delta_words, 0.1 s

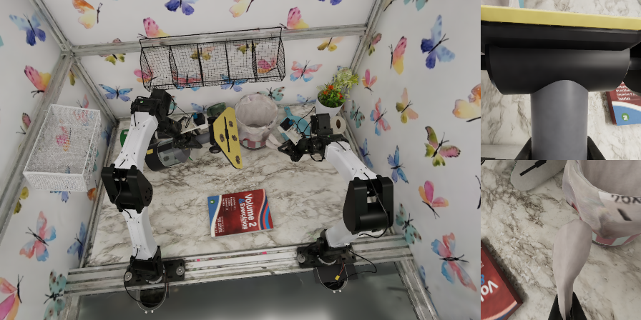R 141 793 567, -68 63 37, 57 14 81, 7. L -168 734 562, 67 74 8, 7 4 -100, 36. Camera 970, -2 84 55, 100 2 0

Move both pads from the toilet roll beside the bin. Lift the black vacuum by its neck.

R right 43 down 67 away 31 tipaway 2 cw 20 tipright 6 close 7 L up 2 close 36
